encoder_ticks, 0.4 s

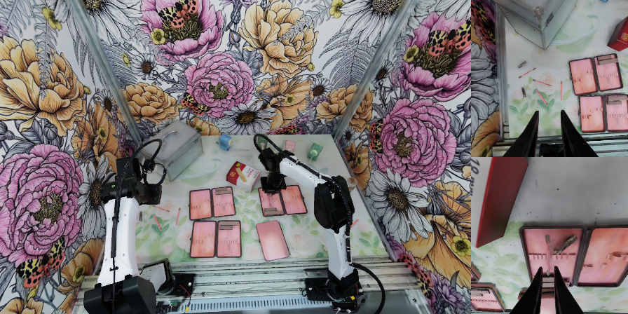R joints 30 124 102 -66 -1 23, 367 -96 50, 1 1 -100, 10 -99 -1, 16. L joints 18 64 66 -65 8 16, 250 361 205, 47 1 -88, 0 -100 -1, 30. Camera -130 66 885, 64 0 -76, 3 -100 2
2388,3464,3212,1293,2041,2310,16,2249,2774,2799,1310,2135,2232,30

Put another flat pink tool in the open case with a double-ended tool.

2228,3247,2969,1324,2043,2369,20,2249,2774,2799,1310,2135,2232,30
